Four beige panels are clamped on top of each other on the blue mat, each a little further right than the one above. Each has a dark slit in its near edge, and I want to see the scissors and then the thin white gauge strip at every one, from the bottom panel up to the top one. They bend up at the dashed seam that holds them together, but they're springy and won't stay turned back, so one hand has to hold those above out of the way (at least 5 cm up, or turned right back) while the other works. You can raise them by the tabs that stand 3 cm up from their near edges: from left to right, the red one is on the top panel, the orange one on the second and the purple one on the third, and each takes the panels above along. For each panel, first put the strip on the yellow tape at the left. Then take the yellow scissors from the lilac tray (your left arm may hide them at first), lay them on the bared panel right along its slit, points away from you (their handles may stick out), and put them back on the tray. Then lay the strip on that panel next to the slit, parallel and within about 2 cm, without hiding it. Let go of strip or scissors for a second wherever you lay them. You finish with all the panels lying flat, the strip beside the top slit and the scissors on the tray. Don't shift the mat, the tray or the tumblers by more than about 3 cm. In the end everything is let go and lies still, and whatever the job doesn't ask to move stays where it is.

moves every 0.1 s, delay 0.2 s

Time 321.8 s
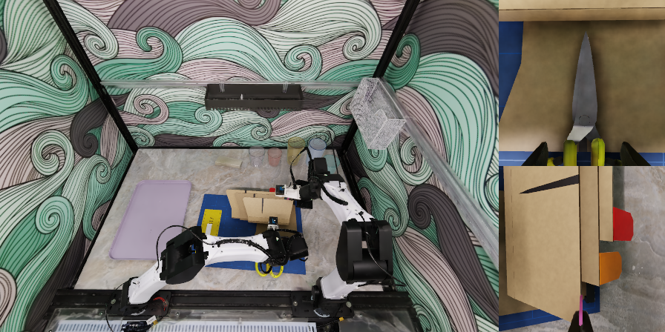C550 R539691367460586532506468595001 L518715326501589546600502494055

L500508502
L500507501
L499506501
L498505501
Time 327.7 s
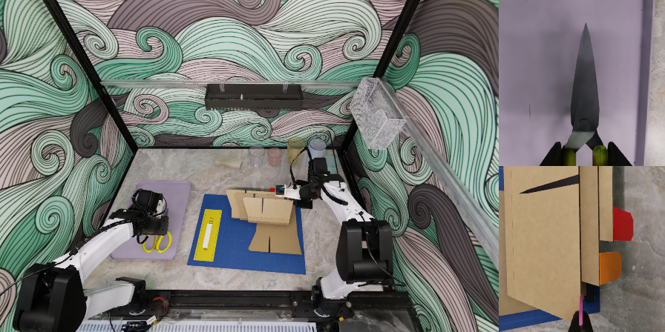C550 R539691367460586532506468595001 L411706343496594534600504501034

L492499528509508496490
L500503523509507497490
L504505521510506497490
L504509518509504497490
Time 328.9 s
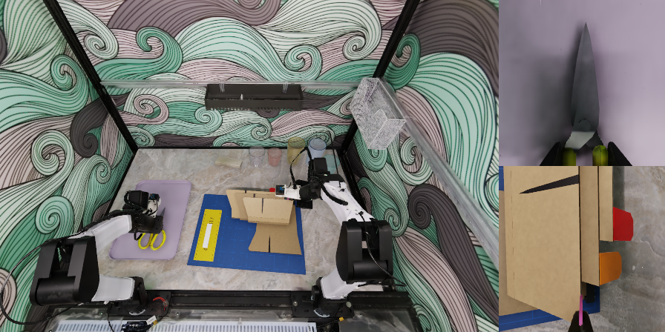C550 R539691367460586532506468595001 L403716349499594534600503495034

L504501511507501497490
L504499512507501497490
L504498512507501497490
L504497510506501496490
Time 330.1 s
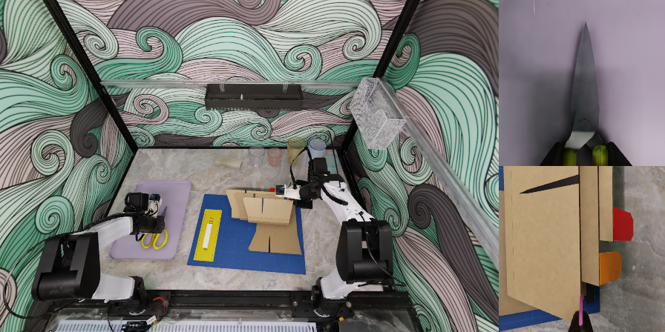C550 R539691367460586532506468595001 L404719351502592539600500494034

L500497501
L499498501
hold
hold
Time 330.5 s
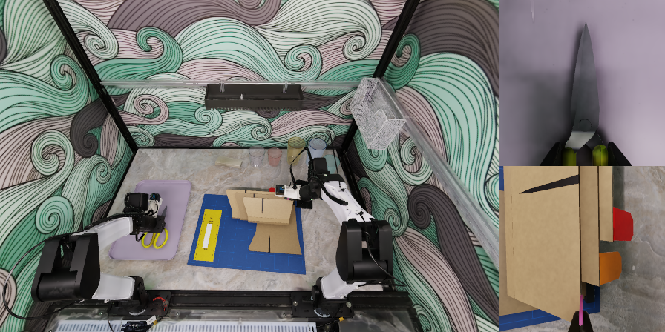C550 R539691367460586532506468595001 L404718352503591541600499494034

hold
L499500500499500501522
L499500500499500501522
L499500500499500501516
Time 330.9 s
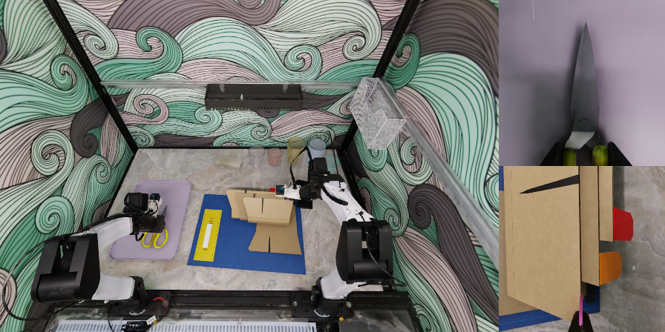C550 R539691367460586532506468595001 L404718352503591541600499494038

hold
hold
hold
L500489500
L500479500
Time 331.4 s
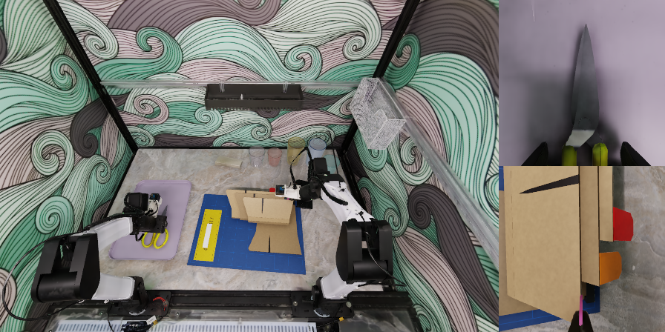C550 R539691367460586532506468595001 L404718352503591541600500494055

L504467500
L507462497
L518472490
L529484484496499499500
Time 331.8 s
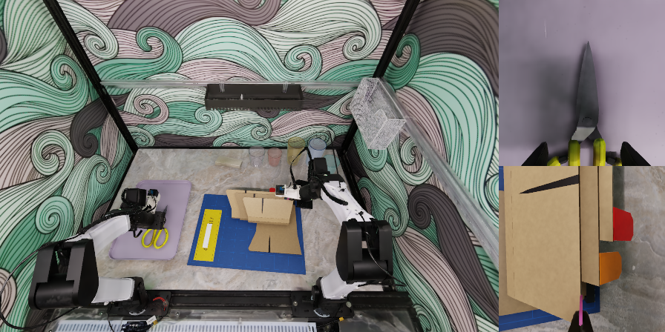C550 R539691367460586532506468595001 L404710354502590543600501494055

L537497480495498498500
L539501481495497498500
L539503483497495498494
L538505483497494499494
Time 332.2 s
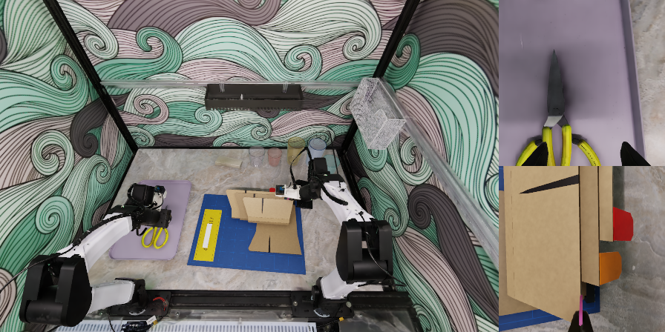C550 R539691367460586532506468595001 L414704351504590542599500489055

L536506484498493499494
L535508485498492499500
L534510486498492500500
L534513487498492500500
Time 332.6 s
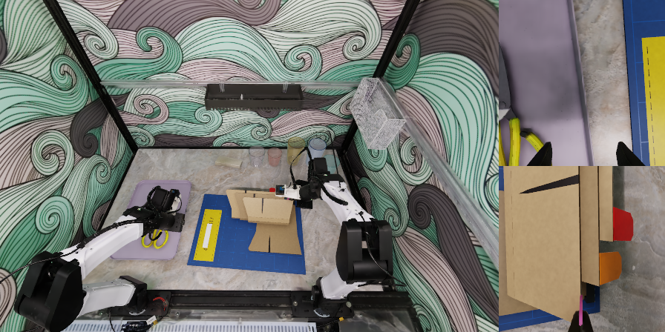C550 R539691367460586532506468595001 L429704347507591542599499487048

L534513489499492500500
L533510493501492500500
L524506499502492499500
L520505501502492499494
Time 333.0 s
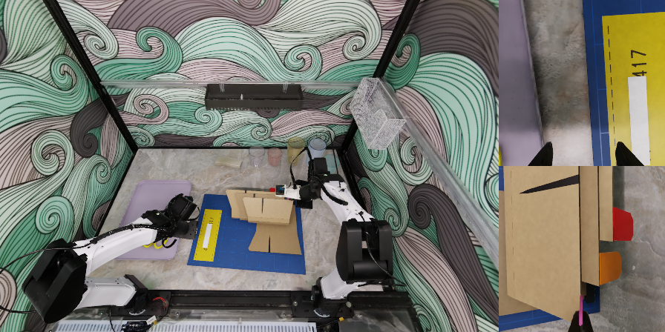C550 R539691367460586532506468595001 L443708341505592538599500487047

L517505501502493499494
L517506500502495500500
L516506499501496500500
L511504500501496500500
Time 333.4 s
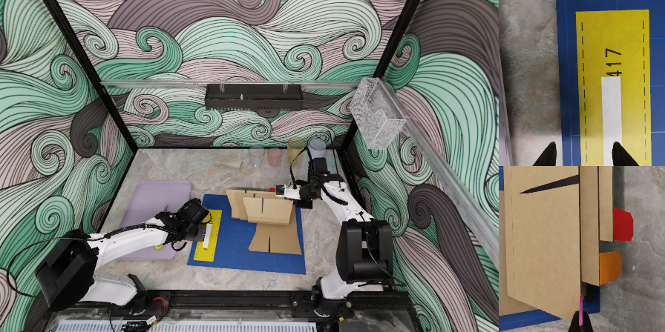C550 R539691367460586532506468595001 L449710340505592539600499490042

L508503501501496500500
L507504500501496500500
L507505499501497501500
L508505499
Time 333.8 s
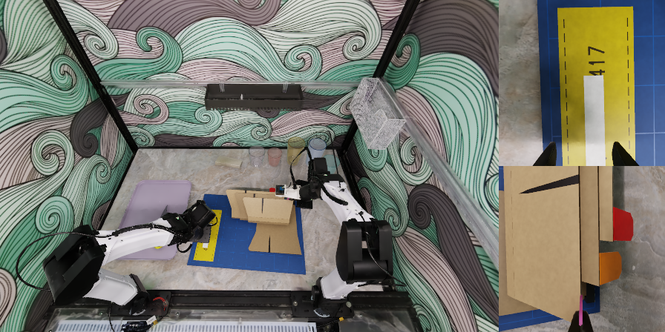C550 R539691367460586532506468595001 L453711339505592540600498492042

L508505499
L506503501
L503503501
L500502501
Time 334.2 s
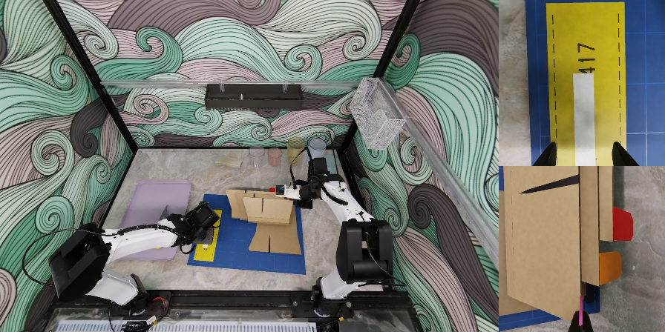C550 R539691367460586532506468595001 L455712339505592540600498491042

L500502501
L499502500
L500502500
L499502500
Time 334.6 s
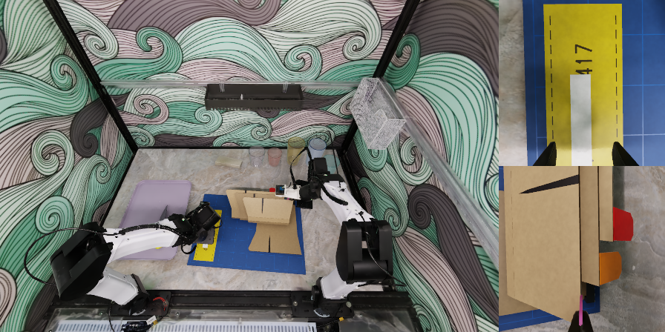C550 R539691367460586532506468595001 L456712339505591540600498492042

hold
hold
hold
hold
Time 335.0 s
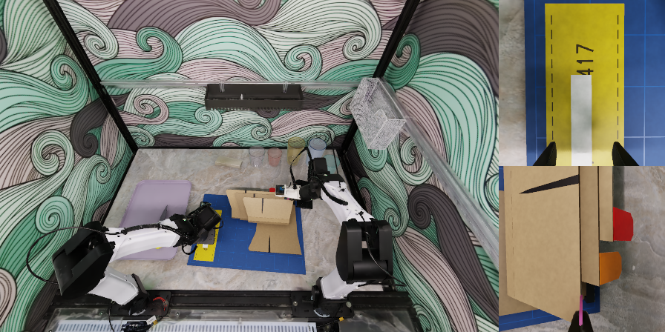C550 R539691367460586532506468595001 L456712339504591541600499494042

hold
L500507500
L500511501
L500514502
L498514501
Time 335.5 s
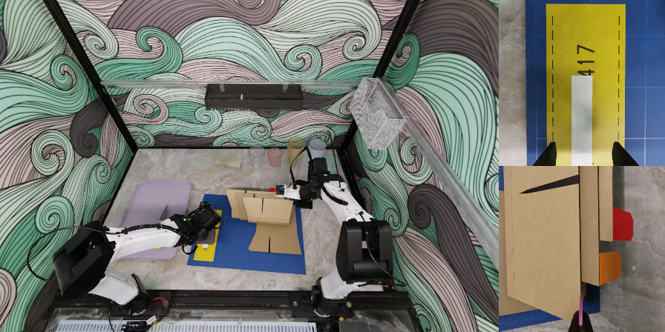C550 R539691367460586532506468595001 L456713339503591541600499494042

L497514500
L496514499
L496514498
L495513498
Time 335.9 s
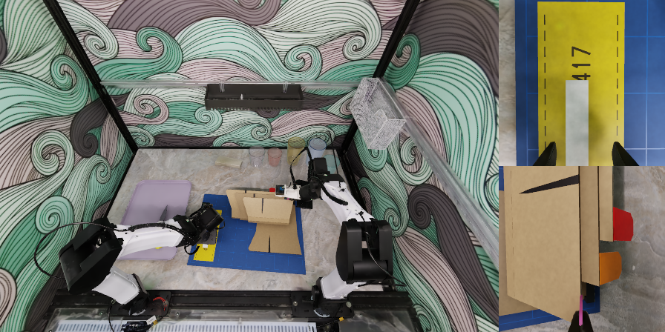C550 R539691367460586532506468595001 L457716340504591541600499494042

L495513498
L495510498
L495508498
L494507497
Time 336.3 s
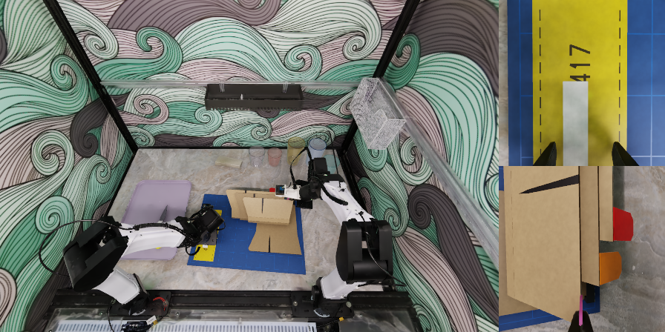C550 R539691367460586532506468595001 L457718340504591541600498494042

L494506497
L493507496
L494505497
L496504498
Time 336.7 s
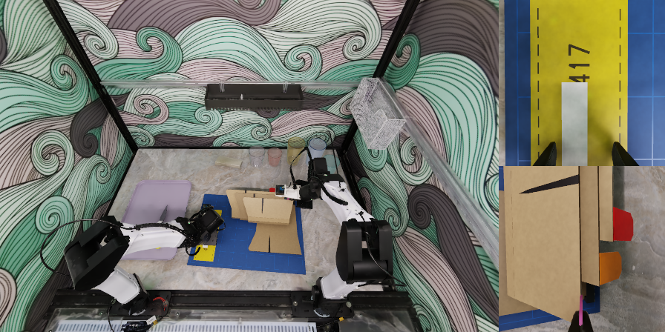C550 R539691367460586532506468595001 L457719340504591542600498494042

L496504498
L496504498499501501483
L496504498499501501483
L499504498499501499484
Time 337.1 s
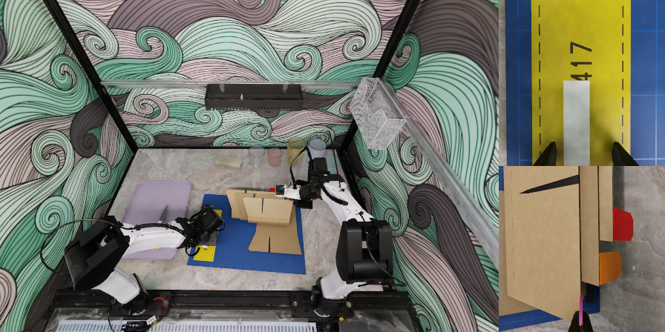C550 R539691367460586532506468595001 L456719340503591542600499494038

L500501497498501499493
L500501497498501499492
L500501496498501499495
L501501496
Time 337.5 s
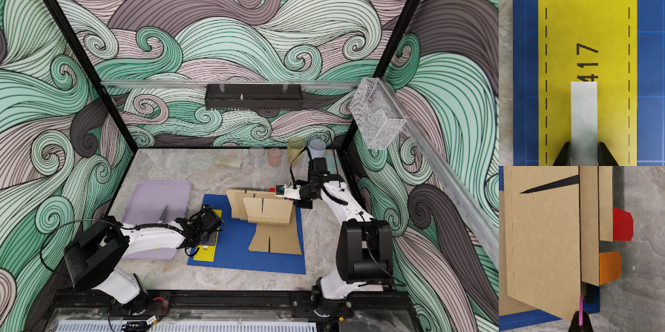C550 R539691367460586532506468595001 L456719341502590543600500494019

L501501496
L501501496498501499506
L501501496
L501501496
L501501496
L500501496
L500501497
L500501497
L500501497
L500501497
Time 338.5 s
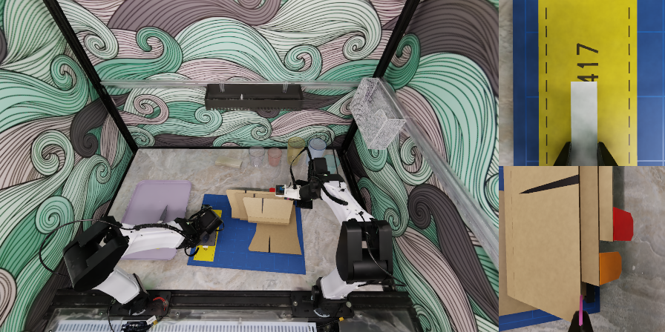C550 R539691367460586532506468595001 L456719341503590543600500494019

L500501497
L499501498
L499501498
L499501498
L499501498
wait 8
L499491500
L499481500
L503469501500500500504
L510459506
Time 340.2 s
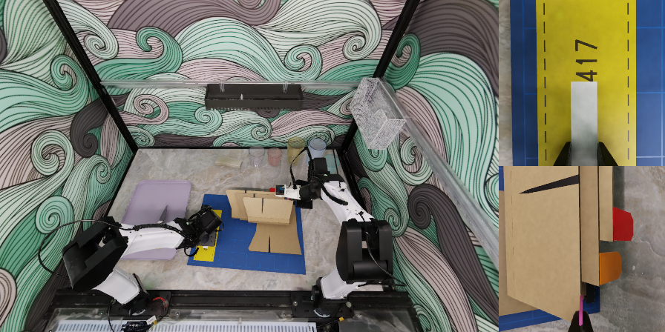C550 R539691367460586532506468595001 L455719339503592540600500493019

L523458512506499497500
L531463512507498497500
L538475510506498498500
L543483510506497499500
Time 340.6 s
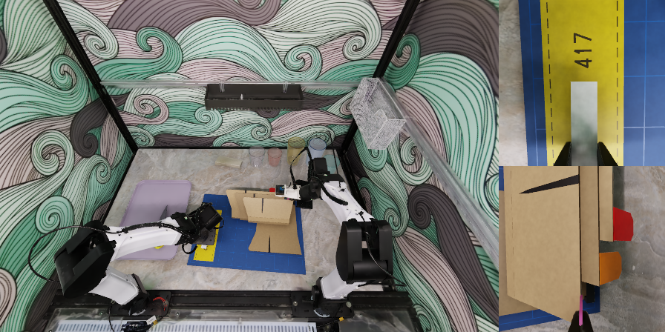C550 R539691367460586532506468595001 L457711337503593536600500491019

L545490512506496500500
L546490512507495499500
L547489514509495498500
L548488515509494498500
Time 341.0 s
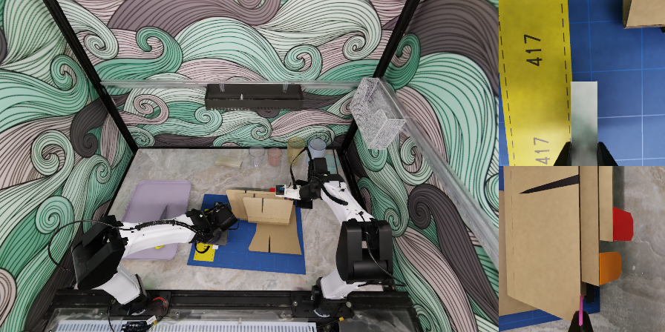C550 R539691367460586532506468595001 L471709335503594533599500489019

L548489514509495498500
L548489514509495498500
L547490513509495498500
L548490513508495498500
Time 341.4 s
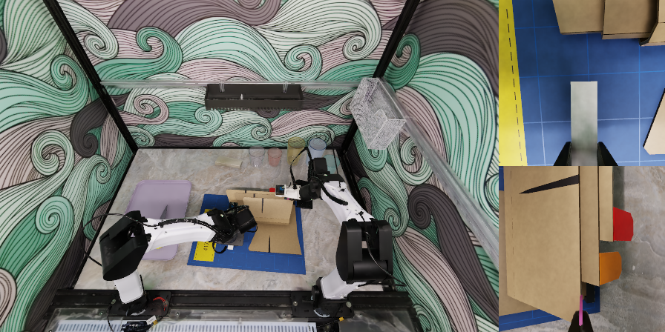C550 R539691367460586532506468595001 L484709335503594534599500489019

L548491513508495498500
L547491512508495499500
L546494511508496499500
L542496510508496499500
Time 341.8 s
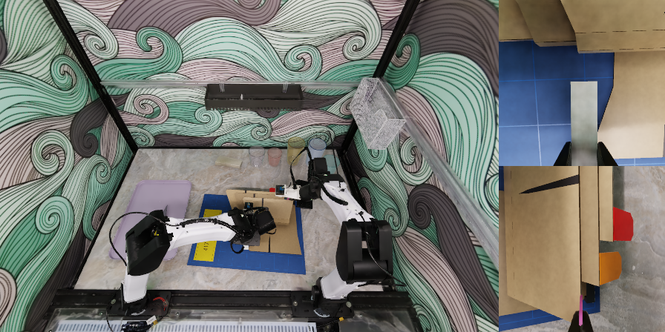C550 R539691367460586532506468595001 L498708335503594534600500491019

L530497510508496499500
L523501511508496499500
L519503512508496499500
L519504513508497498500
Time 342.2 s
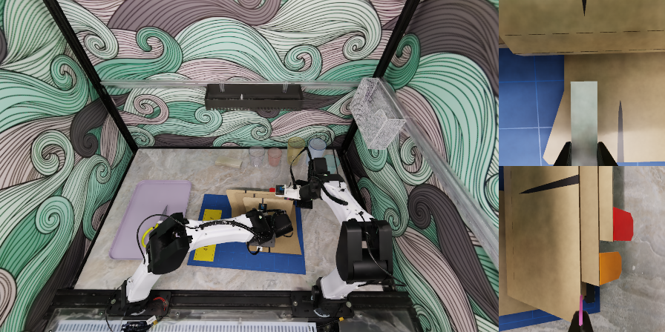C550 R539691367460586532506468595001 L510710334503594534600500491019

L516504512508497498500
L513503512509498498500
L513502513509498497500
L514499514509498496500
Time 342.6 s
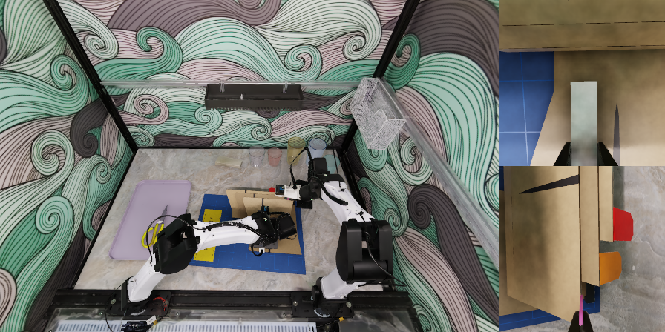C550 R539691367460586532506468595001 L511714334500594534600503492019

L513501514509498496500
L512504514509498496500
L511503513509498497500
L509505513508498498500
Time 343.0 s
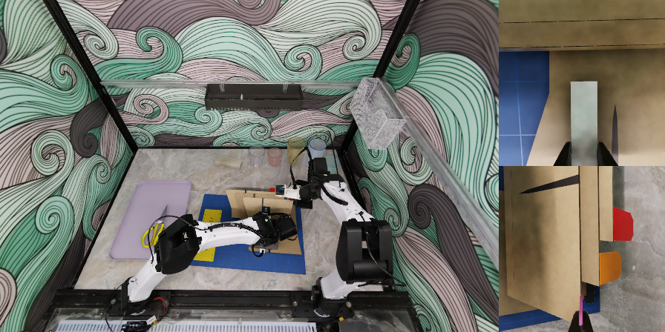C550 R539691367460586532506468595001 L512714334502594534600501492019

L509504513508498498500
L509503512508498498500
L509501512508498497500
L508500512508498498500
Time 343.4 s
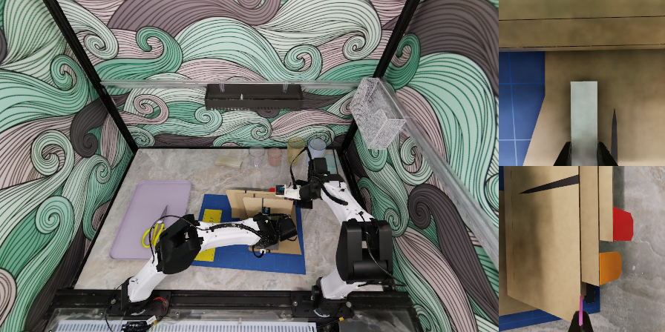C550 R539691367460586532506468595001 L512716334502594534600501492019

L508500512508498498500
L508499512508498498500
L508499512508498498500
L508498511507498498500
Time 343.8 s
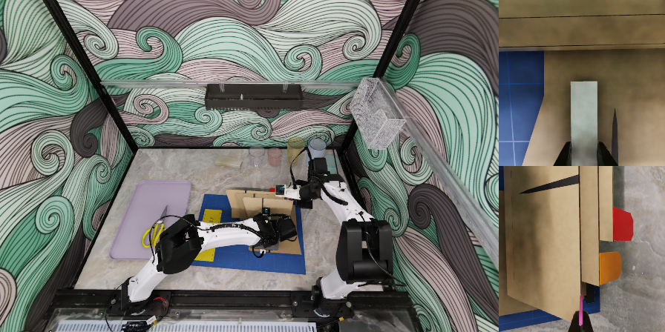C550 R539691367460586532506468595001 L512716334502594535600501492019

L507497508506499498500
L506495506504499498500
L505494504503499498500
L503496502
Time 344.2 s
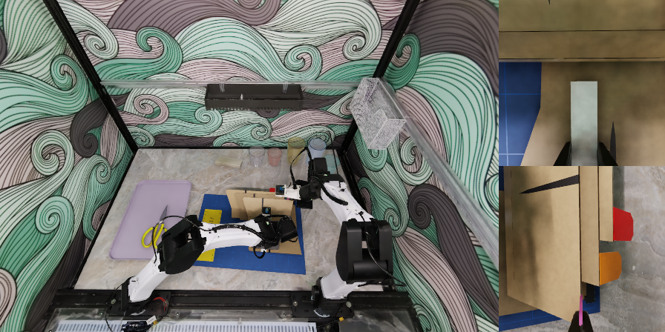C550 R539691367460586532506468595001 L514717337502592540600501494019

L501498500
hold
hold
L500500499499501500522
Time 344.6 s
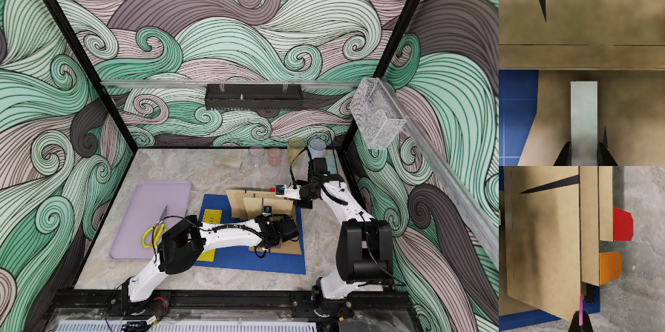C550 R539691367460586532506468595001 L515716337503591542600500494019

L499500499499501500522
L499500499499501500515
hold
hold
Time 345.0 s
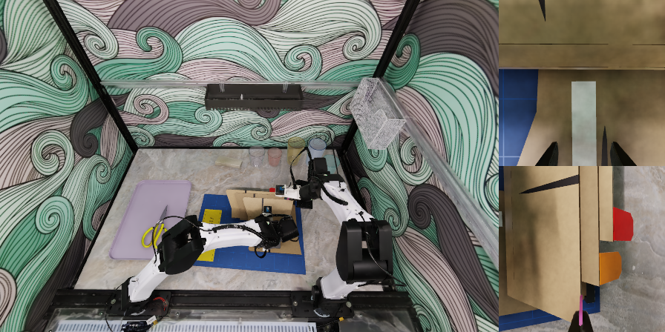C550 R539691367460586532506468595001 L515716337503591542600500494039

hold
L499493499
L499486499
L499480499
L501474500
L501477500
L500482500
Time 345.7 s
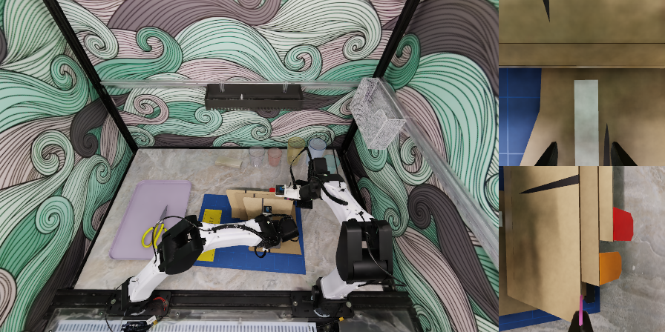C550 R539691367460586532506468595001 L514715337502591541600501494040

L498493499
L499499499
L500502498
L499505498
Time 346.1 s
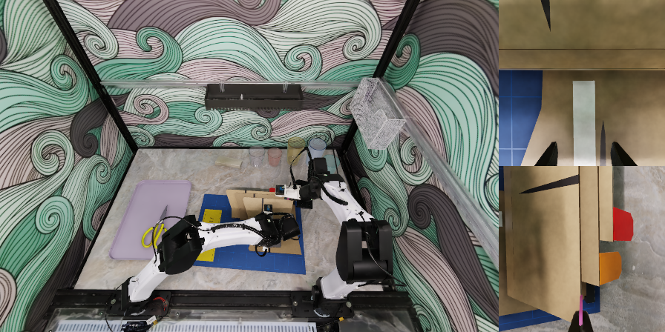C550 R539691367460586532506468595001 L515714337502591541600501494040

L500506499
L500506499
L501506499
L501505499
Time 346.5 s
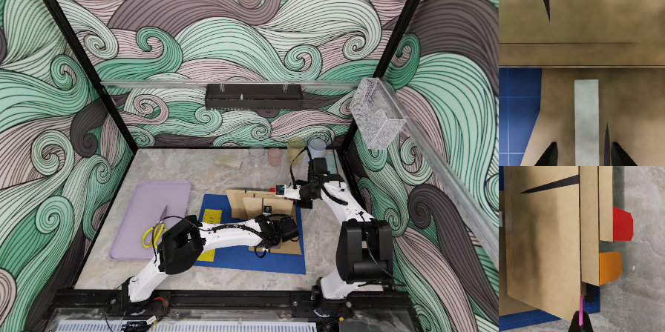C550 R539691367460586532506468595001 L514716337502591541600501494040

L500505498499499499500
L500507498
L499507498
L498507498
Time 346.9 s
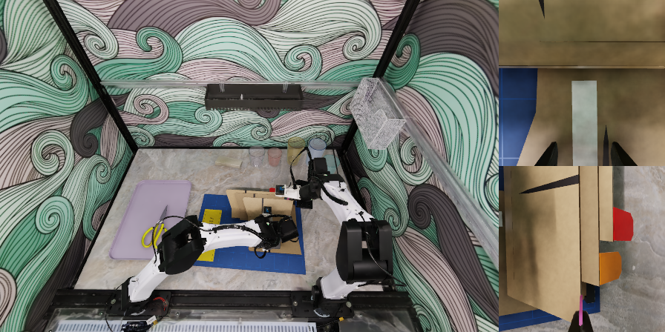C550 R539691367460586532506468595001 L514717337503591542600500494040

L498507498
L498507497
L498506497
L497506498
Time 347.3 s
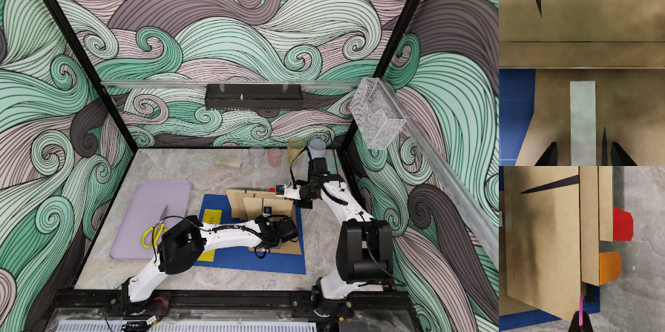C550 R539691367460586532506468595001 L515717337503591542600499494040

L498506498
L498505498
L499503499
L499503499
hold
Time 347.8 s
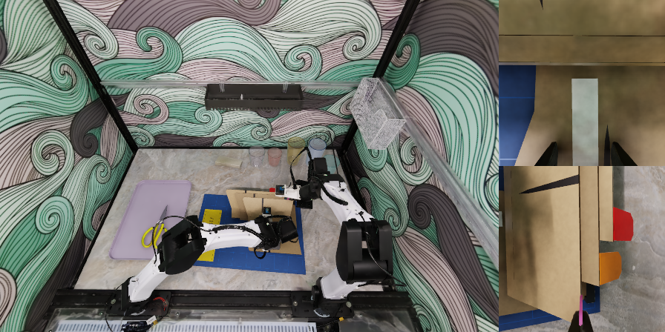C550 R539691367460586532506468595001 L514718337503591541600499494040

hold
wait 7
L500502500500500501484
L500502500500500501484
L501502500500501500485
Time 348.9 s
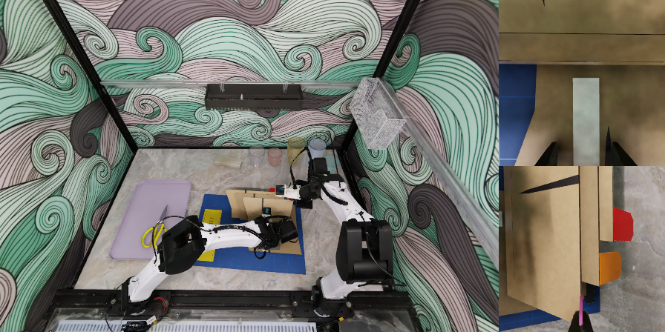C550 R539691367460586532506468595001 L514718337503591541600499495037

L502502500500501500493
L502502499499501500492
L502502499499501499495
L502502499
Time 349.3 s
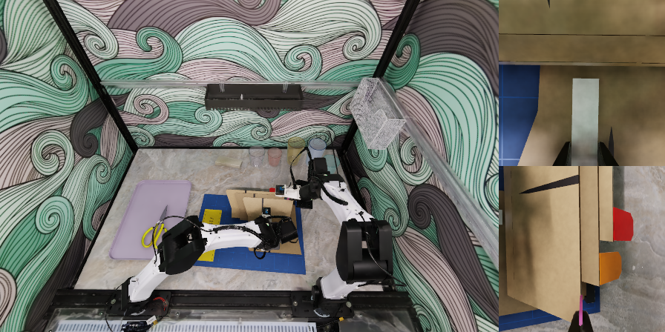C550 R539691367460586532506468595001 L514718337502591542600500495019

L502502499
L502502499499501499506
L502502499
L502502499
L501502499
L501502499
L501502499
L501491499
L501481500
L498468500500500500504
L494457500
L484453503
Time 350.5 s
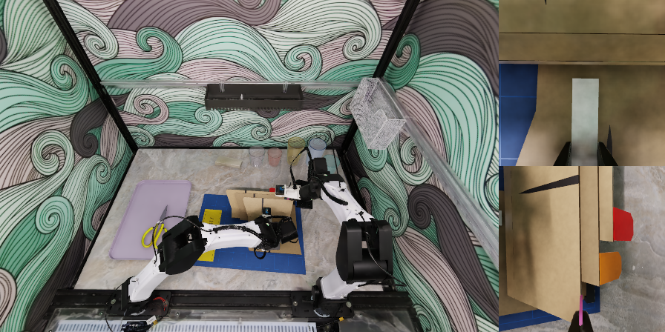C550 R539691367460586532506468595001 L514718336502591540600500495019

L474452505
L463454506503500498500
L455458508503499498500
L452465511504499497500
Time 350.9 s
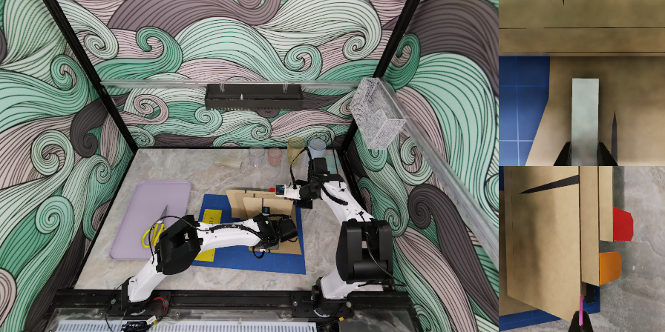C550 R539691367460586532506468595001 L509713334500593538600502494019

L456470512505499496500
R500497496 L457473511505500496500
R500494492 L460472512505500495500
R500490486 L460472513506500495500
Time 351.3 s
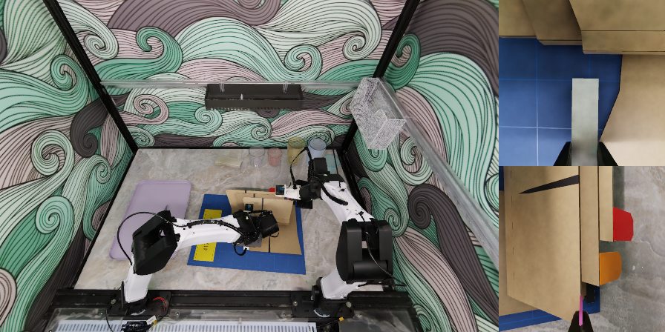C550 R539691367460586532506468595001 L492711335498593536600504495019

R499487480 L460473513506500495500
R499486474 L459475512506501495500
R499488471 L459477511506501496500
R499491468 L459478511506501496500
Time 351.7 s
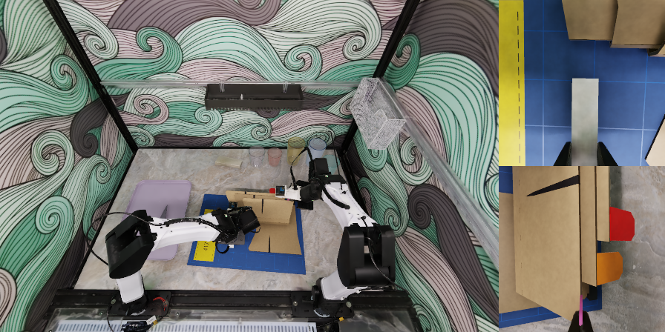C550 R538689364460586532506468594001 L480709336498593536600503496019

R499493466 L459479511506501496500
R499497463 L460483511505501497500
R499499462 L462488510505501497500
R499504461 L472496509506502497500
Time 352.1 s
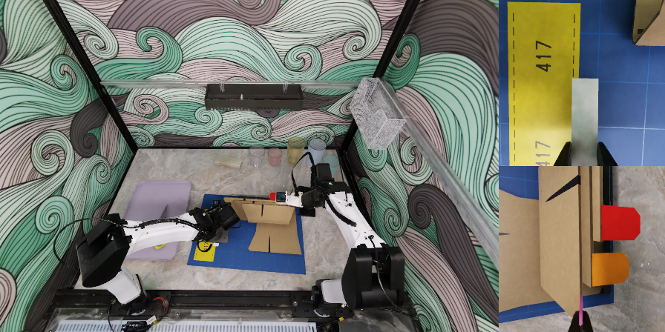C550 R538685353460586532506468594001 L464708338500593536600502497019

R499506462 L480503508506502497500
R499511464 L492504509506502497500
R500513466 L499502511507501497500
R500517469 L503498512507500496500
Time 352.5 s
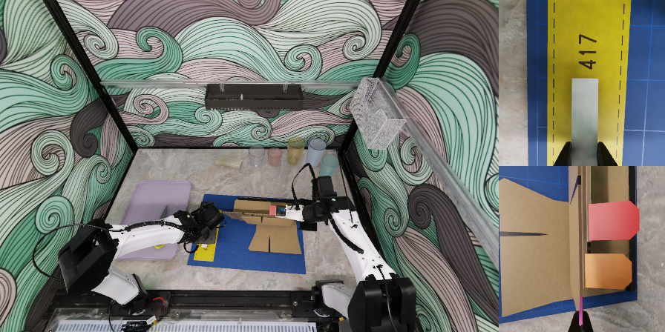C550 R537687342460586531506469595001 L455713337499594535600502497019

R500520472 L502499510506500497500
R501522476 L501498509505499498500
R501524481503501499499 L500496509505499499500
R501525485503501499499 L500493509505499499500
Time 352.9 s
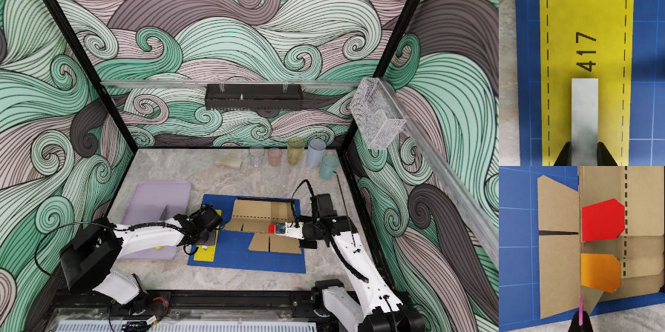C550 R536695329459587529505471595001 L456717338502593537600500495019

R501527485 L498491508505499499500
R502528488 L498490507505499499500
R502529490 L497490507504499500500
R502528493 L497489507504499500500
